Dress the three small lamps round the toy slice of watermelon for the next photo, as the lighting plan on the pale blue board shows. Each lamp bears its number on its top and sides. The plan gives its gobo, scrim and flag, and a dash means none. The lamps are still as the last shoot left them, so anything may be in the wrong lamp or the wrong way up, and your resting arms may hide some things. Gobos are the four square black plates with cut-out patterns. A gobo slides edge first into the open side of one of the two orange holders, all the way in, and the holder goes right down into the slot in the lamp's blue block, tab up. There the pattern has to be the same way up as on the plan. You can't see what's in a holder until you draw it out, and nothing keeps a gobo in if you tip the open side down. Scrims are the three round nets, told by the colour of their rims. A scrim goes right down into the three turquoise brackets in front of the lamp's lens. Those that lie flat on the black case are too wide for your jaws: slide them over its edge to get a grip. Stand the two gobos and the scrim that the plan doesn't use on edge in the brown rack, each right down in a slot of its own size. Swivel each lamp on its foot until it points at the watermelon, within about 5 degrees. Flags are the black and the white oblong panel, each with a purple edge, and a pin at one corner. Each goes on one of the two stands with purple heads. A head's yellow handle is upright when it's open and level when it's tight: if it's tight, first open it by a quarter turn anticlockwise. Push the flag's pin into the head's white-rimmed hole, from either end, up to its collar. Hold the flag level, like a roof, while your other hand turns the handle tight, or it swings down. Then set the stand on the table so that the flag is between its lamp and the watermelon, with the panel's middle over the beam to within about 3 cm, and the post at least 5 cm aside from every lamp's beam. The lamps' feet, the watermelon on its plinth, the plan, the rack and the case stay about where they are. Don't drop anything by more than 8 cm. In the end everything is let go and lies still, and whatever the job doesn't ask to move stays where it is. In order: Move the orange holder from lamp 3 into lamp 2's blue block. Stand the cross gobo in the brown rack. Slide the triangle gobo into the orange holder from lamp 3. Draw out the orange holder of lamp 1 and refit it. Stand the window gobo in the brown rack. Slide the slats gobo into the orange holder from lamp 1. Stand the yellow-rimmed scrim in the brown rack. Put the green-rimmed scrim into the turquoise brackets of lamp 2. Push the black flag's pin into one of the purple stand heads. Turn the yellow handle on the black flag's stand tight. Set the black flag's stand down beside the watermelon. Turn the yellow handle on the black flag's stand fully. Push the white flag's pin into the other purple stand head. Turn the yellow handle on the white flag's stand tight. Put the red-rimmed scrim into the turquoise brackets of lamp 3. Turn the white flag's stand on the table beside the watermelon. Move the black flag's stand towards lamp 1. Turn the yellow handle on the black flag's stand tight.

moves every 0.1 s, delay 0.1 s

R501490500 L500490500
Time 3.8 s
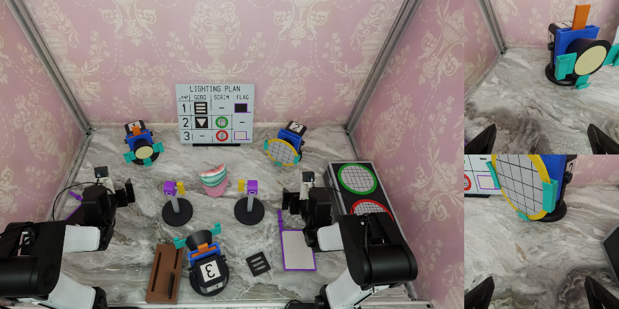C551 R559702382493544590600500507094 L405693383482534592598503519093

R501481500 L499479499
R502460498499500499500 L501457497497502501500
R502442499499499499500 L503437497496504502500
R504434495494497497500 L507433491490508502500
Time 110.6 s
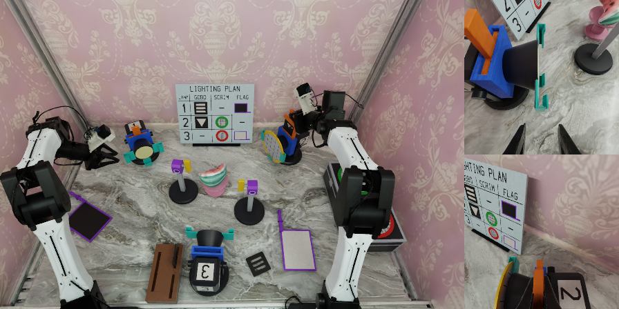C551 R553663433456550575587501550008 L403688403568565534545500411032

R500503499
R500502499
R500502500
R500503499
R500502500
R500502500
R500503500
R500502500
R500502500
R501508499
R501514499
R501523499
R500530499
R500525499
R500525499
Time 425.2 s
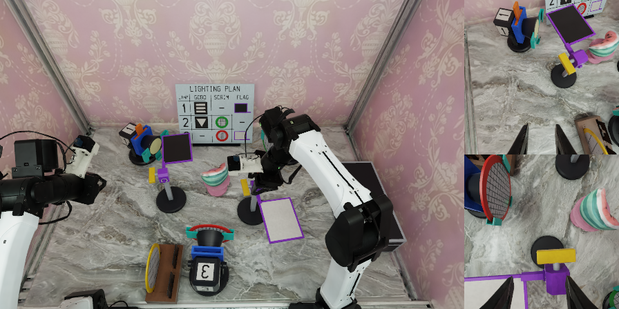C551 R518666362460591497488498599053 L418650353515577562597500477026

R512500504497491506500
R510502503496493505500
R508504502496494505500
R509506503496496504500
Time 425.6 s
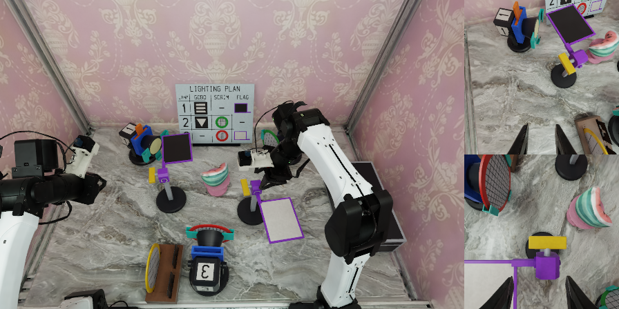C551 R522666366455589495482497598053 L418650353515577562597500477026

R509506502496497504500
R508505501496497504500
R507506501495497504500
R507506501495497504500
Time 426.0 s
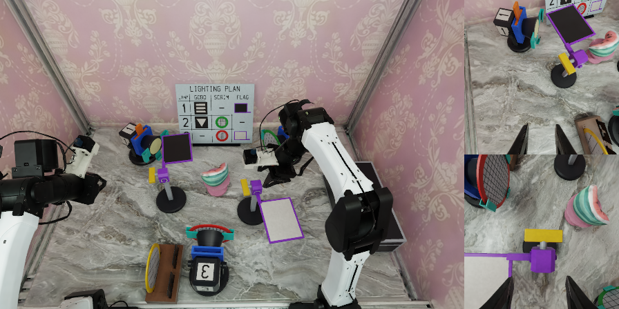C551 R524667368453588494480496598053 L418650353515577562597500477026

R507506501495498503500
R505503499496498502500
R503502497496498502500
R501501496496498502500
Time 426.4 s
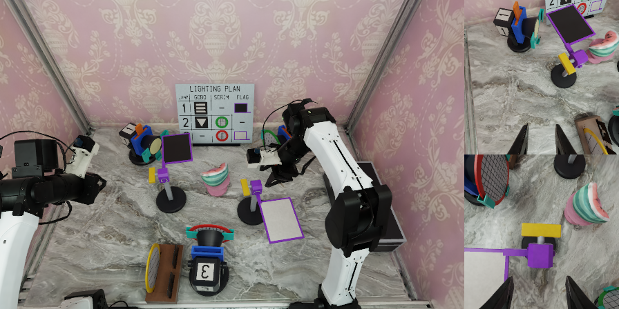C551 R526668369452587493479496598053 L418650353515577562597500477026

R501502496495499502500
R502502496495499501500
R502502497495499501500
R502503497496499501500
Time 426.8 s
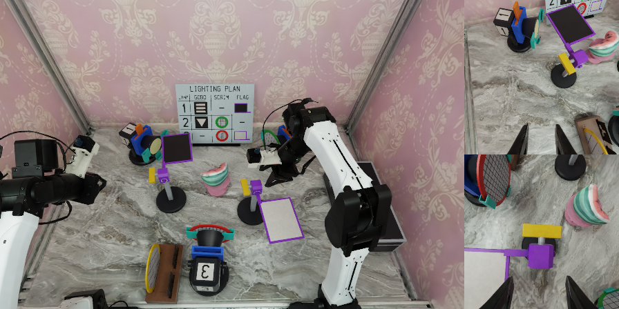C551 R526668369451587492478497598053 L418650353515577562597500477026

R501502497497500501500
R500501497
R500500498
hold
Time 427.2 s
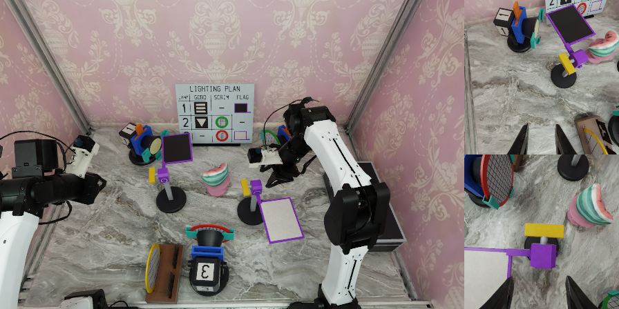C551 R526668368450586489478499598053 L418650353515577562597500477026

hold
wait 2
R495507501500501500500
R490512501500503500500
R490512501
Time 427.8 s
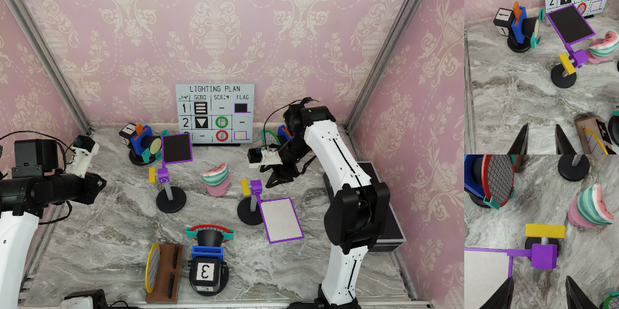C551 R526669368450586489478500598053 L418650353515577562597500477026

R489511502501503500500
R488508502502503500500
R488509501502503500500
R489506500502502500500
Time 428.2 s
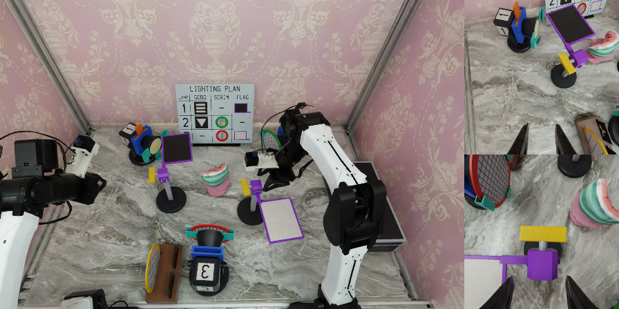C551 R524674368451586488481502598053 L418650353515577562597500477026

R492501501503502500500
R492500501504502500500
R492502500503501500500
R492503498503501500500
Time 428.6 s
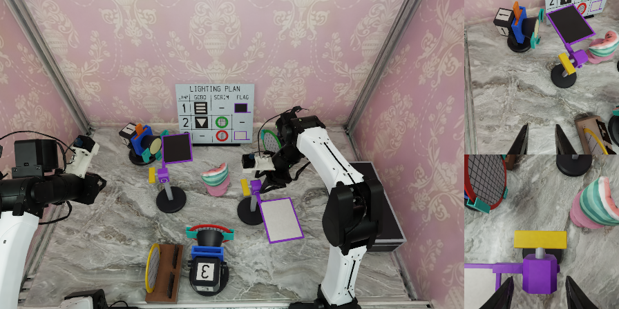C551 R523677369450586489482503598053 L418650353515577562597500477026

R492500499504501500500
R494498499503501500500
R495494500504501501500
R496493500504500501500
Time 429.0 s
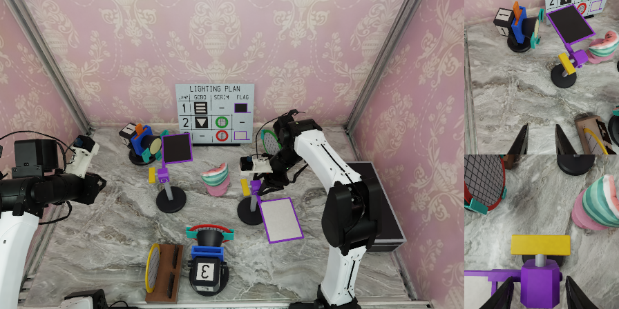C551 R522679368451586488482503598053 L418650353515577562597500477026

R496493500504500500500
R496494499504500500500
R496494499504500500500
R497494499503500500500
R499496500
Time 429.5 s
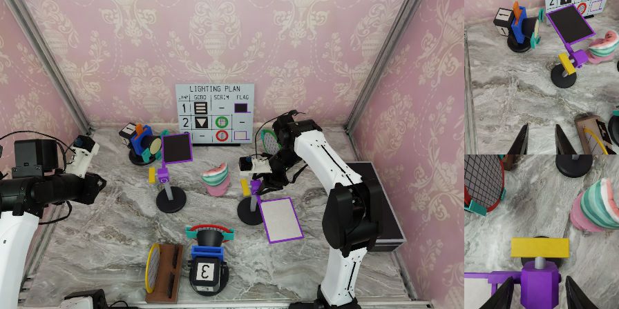C551 R521678368450586490482501598053 L418650353515577562597500477026

hold
hold
hold
R501500500500500500460
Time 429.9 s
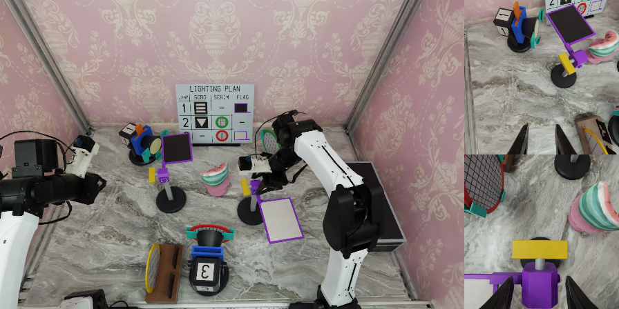C551 R520677368450586491482500598053 L418650353515577562597500477026

R501500500500500500460
R501500500500500500466
R501501500500500499467
R501500499500500500467
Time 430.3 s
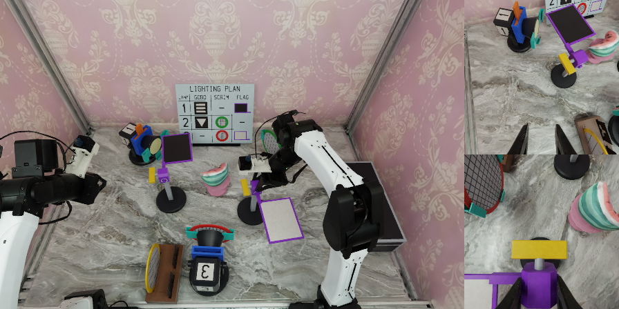C551 R520677368450586491483500598034 L418650353515577562597500477026

R501500499500500500467
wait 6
R501491500
R501482500
R500470499500502500490
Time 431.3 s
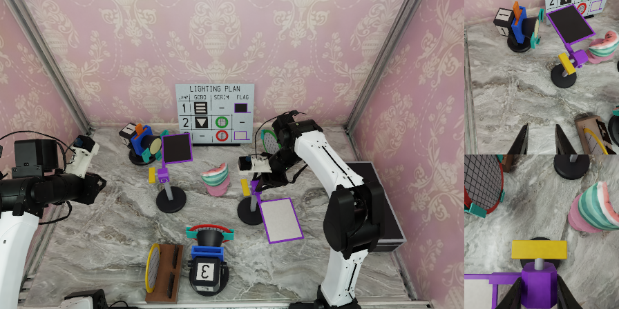C551 R521677368450586491483500598034 L418650353515577562597500477026

R499460499500503500490
R495459500501510503490
R490463502502516507490
R488468501503521508490
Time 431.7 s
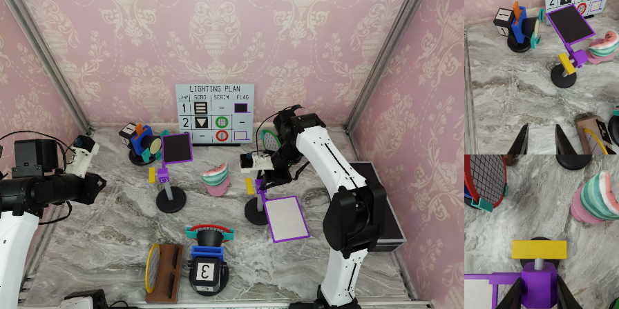C551 R523674367456589491487504599034 L418650353515577562597500477026

R487466498505524508490
R486462498506525508490
R485461501507525509490
R486462504507526509490
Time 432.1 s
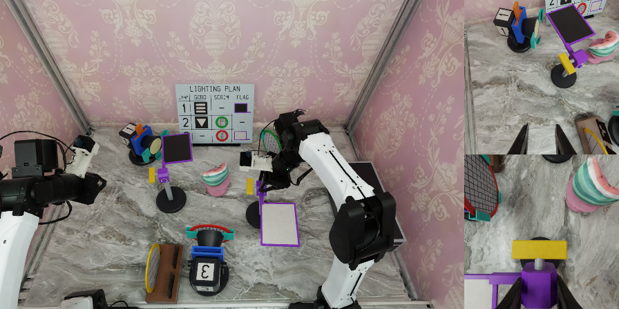C551 R524672365457590498509506599034 L418650353515577562597500477026

R486464507508526509490
R486466509509526509490
R486467510510526509490
R486467511511526509490
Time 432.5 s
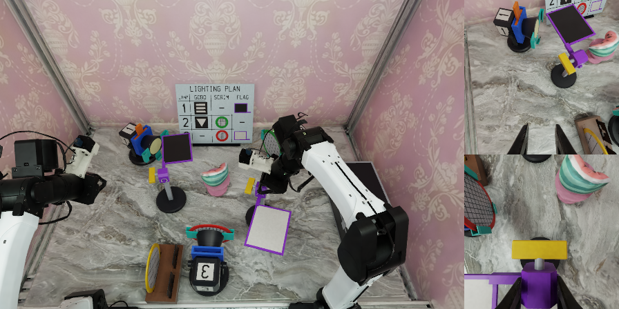C551 R523670362460591508532506594034 L418650353515577562597500477026

R486467513512526509490
R486467515513527509490
R486466517513527510490
R486465519514527510490
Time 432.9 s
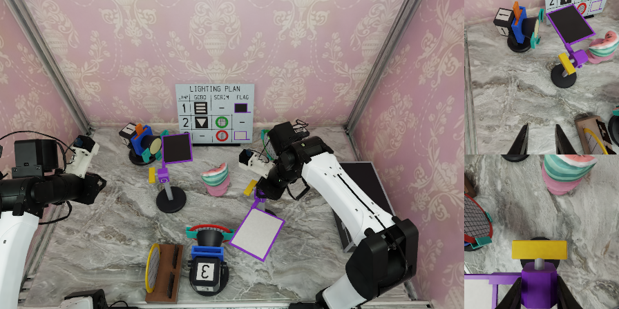C551 R523671359466593516554505584034 L418650353515577562597500477026

R486465520515527510490
R486465520516527510490
R486464521516528510490
R487463521517528510490
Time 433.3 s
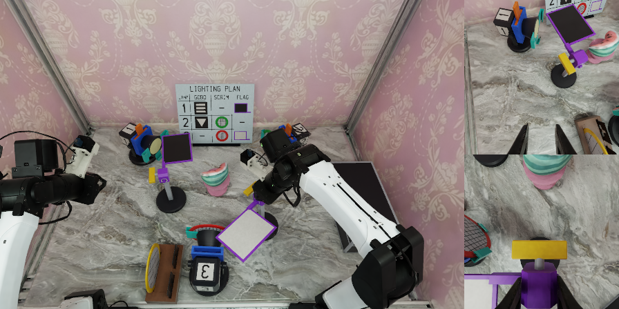C551 R523671357474594523572503569034 L418650353515577562597500477026

R487463522517528510490
R488463522518528510490
R488463523518529510490
R488463522518529510490
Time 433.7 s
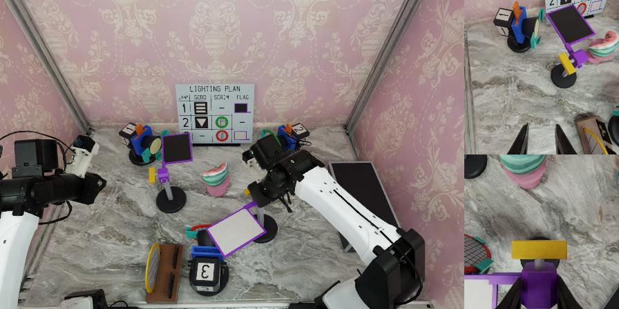C551 R522671356483594530586499551034 L418650353515577562597500477026

R489463522518529510490
R490463522517529509490
R491464521517530508490
R491463522517530508490
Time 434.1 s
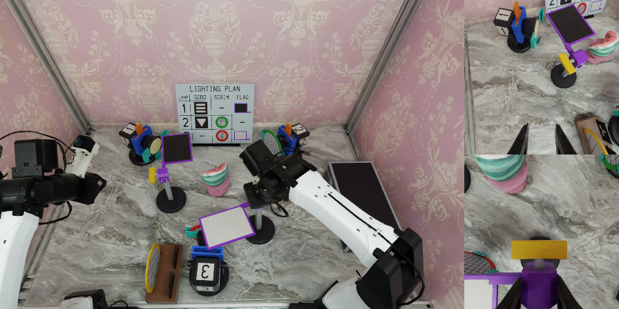C551 R521671355492593535596497529034 L418650353515577562597500477026

R489463524517530507490
R488463526518530508490
R489464526519530507490
R490465525518530507490
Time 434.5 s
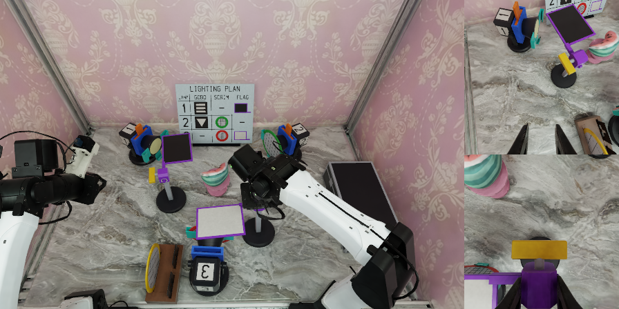C551 R521671353503593536600494506034 L418650353515577562597500477026

R492466523518530505490
R493467522517530504490
R495468520517530504490
R496470519517530503490
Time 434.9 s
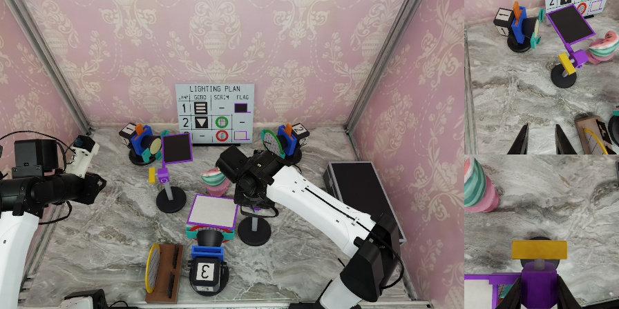C551 R519670353513592536598493481034 L418650353515577562597500477026

R497472518517529502490
R498473517517527501490
R499475516516524500490
R501474516516517500490
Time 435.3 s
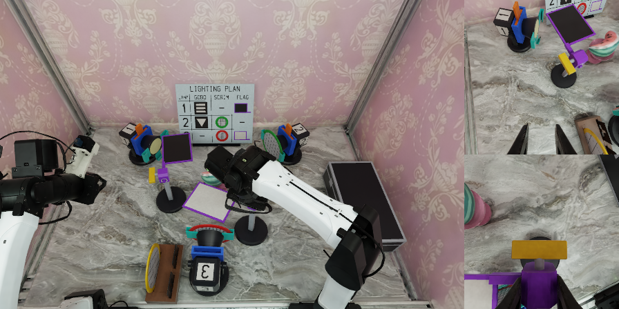C551 R518669353522592533590493457034 L418650353515577562597500477026

R502474517516511500490
R503474518516506499490
R502474518515504499490
R501474519515503499490
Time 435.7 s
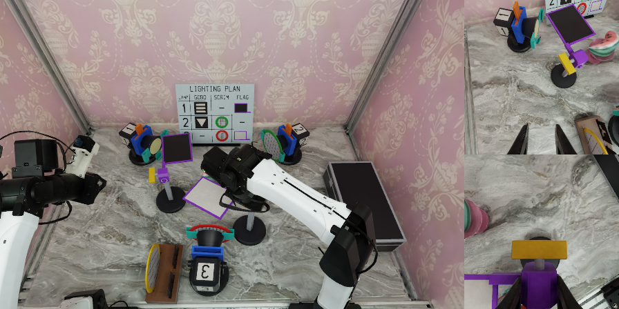C551 R518669352525591532585494448034 L418650353515577562597500477026

R500474519515502499490
R500476519514501499490
R501481517512501498490
R503488513509501498490
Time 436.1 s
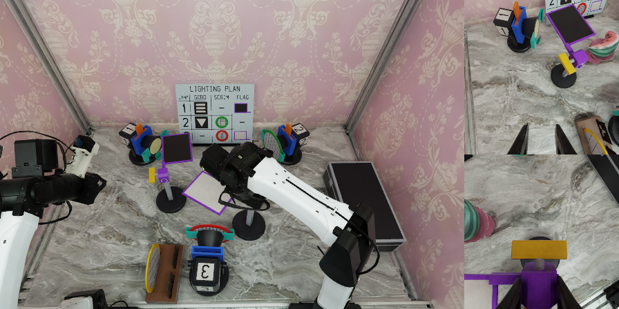C551 R518665354525590536585498447034 L418650353515577562597500477026

R503493509507501497490
R503496506504500498490
R501498505503500499490
R500499503
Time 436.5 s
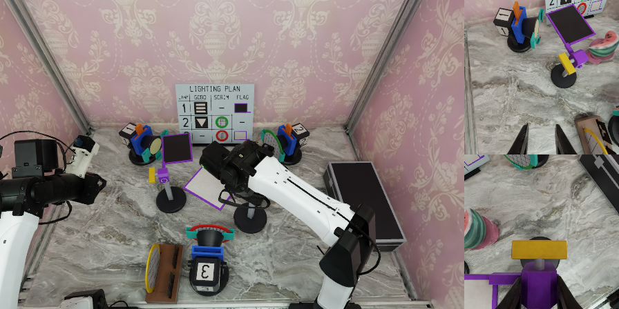C551 R518663356527587541584499446034 L418650353515577562597500477026

R500499503
R500500502
hold
hold
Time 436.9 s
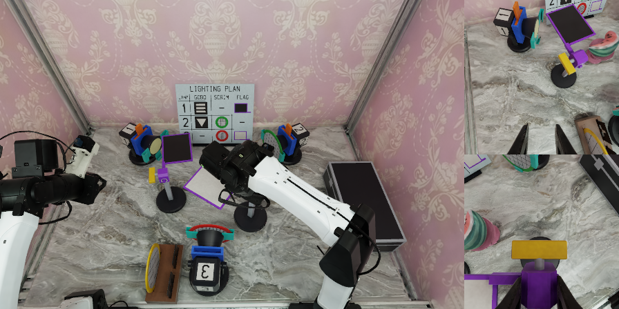C551 R518663357527587542584500446034 L418650353515577562597500477026

hold
hold
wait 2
R501509499
R501517499
